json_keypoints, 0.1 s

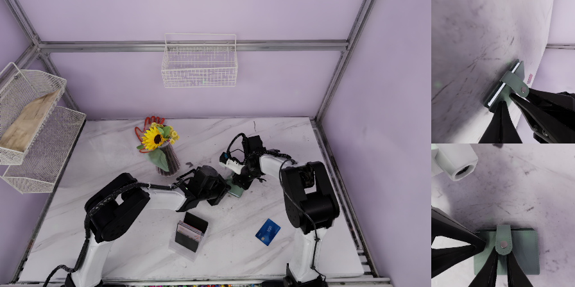R 385 -147 33, 21 41 -89, 86 -51 -3, 11. L 358 -116 28, 46 -63 -63, 40 -49 78, 0. Camera -115 -65 882, 63 -1 -78, -2 -100 0
{"right": {"points": [359.8, -196.7, 140.0, 371.5, -139.6, 34.0, 398.1, -155.3, 32.9]}, "left": {"points": [302.8, -40.6, 103.5, 361.6, -120.9, 35.7, 353.6, -111.2, 20.2]}}

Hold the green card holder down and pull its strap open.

{"right": {"points": [363.1, -193.5, 135.6, 382.1, -138.1, 30.3, 399.8, -148.4, 30.1]}, "left": {"points": [298.5, -40.3, 97.6, 356.0, -119.2, 27.0, 347.3, -109.0, 11.5]}}
